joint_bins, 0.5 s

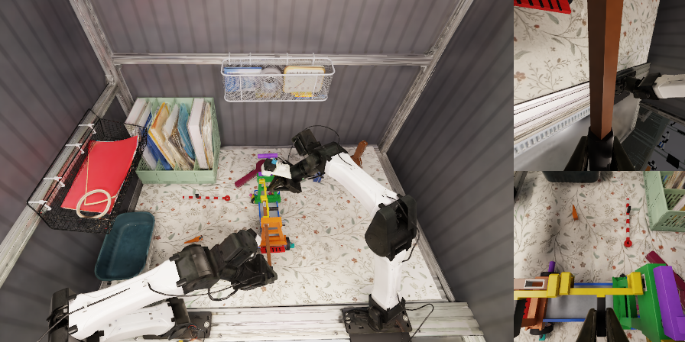R joints 26 116 110 -60 -40 -56, 373 0 207, -2 71 -70, 100 4 2, 7. L joints -64 57 49 -40 15 -70, 83 27 195, 3 -70 -71, 1 -71 70, 17. Camera -107 67 894, 63 -1 -78, -2 -100 0

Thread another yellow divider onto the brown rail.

128 129 130 127 128 128 0 130 129 128 128 129 129 0
